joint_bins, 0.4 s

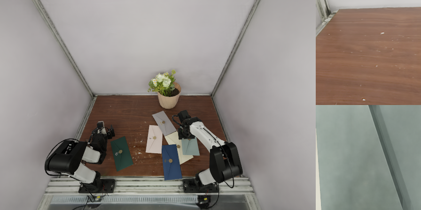R joints 16 86 59 -51 8 14, 280 -244 85, 16 -9 -98, 2 -100 9, 54. L joints -5 92 9 70 -18 2, 350 327 95, 95 22 -23, 21 -97 -9, 91. Camera -107 -60 903, 63 0 -77, 0 -100 -1

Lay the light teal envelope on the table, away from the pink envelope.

93 132 130 133 122 98 141 128 128 128 128 128 128 255
